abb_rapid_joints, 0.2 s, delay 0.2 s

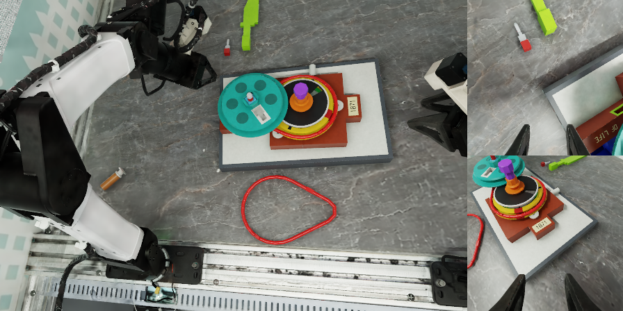R joints 1 68 34 -22 -44 -40, 267 -185 124, 39 69 -60, 83 -54 -8, 41. L joints -6 102 69 -38 18 16, 387 221 82, 29 -32 -90, -42 -89 18, 33. Camera -1 3 712, 31 21 -93, 7 -98 -20
T_ROB_R: MoveAbsJ [0.8,68.4,34.1,-22.1,-43.8,-39.9], vmax, fine, tool0;
T_ROB_R: g_MoveTo 41.3;
T_ROB_L: MoveAbsJ [-5.6,102.2,69.3,-37.5,18.0,16.0], vmax, fine, tool0;
T_ROB_L: g_MoveTo 33.5;

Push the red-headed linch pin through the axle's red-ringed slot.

T_ROB_R: MoveAbsJ [-11.7,68.2,24.4,-13.0,-56.4,-51.5], vmax, fine, tool0;
T_ROB_R: g_MoveTo 41.5;
T_ROB_L: MoveAbsJ [-10.2,108.2,76.7,-37.0,7.5,2.6], vmax, fine, tool0;
T_ROB_L: g_MoveTo 32.8;
